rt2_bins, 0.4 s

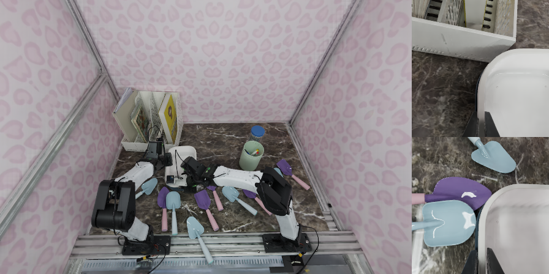R 237 172 83, 9 62 -78, 99 4 15, 7. L 398 258 84, 62 -13 -77, 3 -98 19, 7. Camera -119 60 894, 64 -2 -77, -2 -100 1

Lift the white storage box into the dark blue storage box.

0 128 130 122 135 130 129 255 129 128 124 129 126 126 255
